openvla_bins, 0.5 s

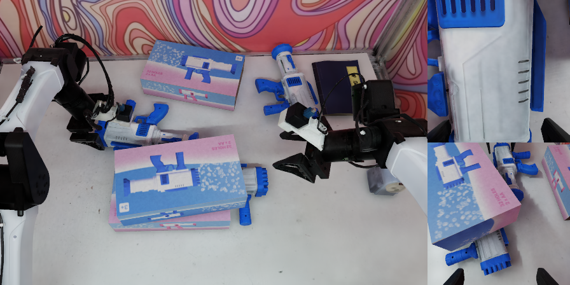R 138 16 694, -78 9 62, 29 -82 49, 65. L -272 -27 877, 28 53 80, -16 85 -50, 85. Camera 795, 2 -49 -87

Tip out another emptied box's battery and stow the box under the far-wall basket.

128 128 128 128 128 128 178 121 145 78 130 135 111 235
